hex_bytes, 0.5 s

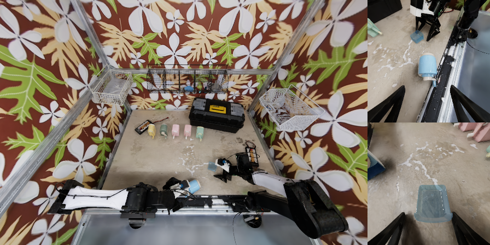R 218 781 231, -73 64 24, 34 3 94, 84. L -5 679 96, 68 66 31, 42 0 -91, 85. Camera 795, 0 78 63, 100 0 0

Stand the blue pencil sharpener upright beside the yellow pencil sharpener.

8008078018098057F919A800800800800800800193
